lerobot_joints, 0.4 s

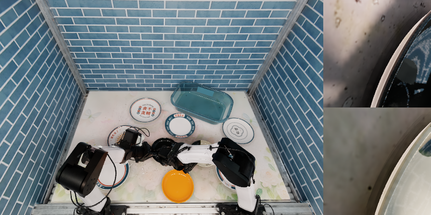R joints 58 116 69 -61 39 28, 240 -122 21, 40 -54 -74, 43 -60 67, 26. L joints -21 95 34 7 34 -52, 277 93 21, 23 -70 -67, 21 -64 74, 25. Camera -121 60 890, 63 -1 -77, -1 -100 1
{"right_j1.pos": 58.3, "right_j2.pos": 116.0, "right_j3.pos": 69.4, "right_j4.pos": -61.4, "right_j5.pos": 39.2, "right_j6.pos": 28.2, "right_grip.pos": 29, "left_j1.pos": -21.4, "left_j2.pos": 94.7, "left_j3.pos": 33.6, "left_j4.pos": 6.7, "left_j5.pos": 34.4, "left_j6.pos": -51.6, "left_grip.pos": 27}

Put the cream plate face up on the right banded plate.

{"right_j1.pos": 58.5, "right_j2.pos": 115.9, "right_j3.pos": 69.5, "right_j4.pos": -61.7, "right_j5.pos": 39.1, "right_j6.pos": 28.5, "right_grip.pos": 0, "left_j1.pos": -21.4, "left_j2.pos": 94.7, "left_j3.pos": 33.6, "left_j4.pos": 6.7, "left_j5.pos": 34.4, "left_j6.pos": -51.6, "left_grip.pos": 27}
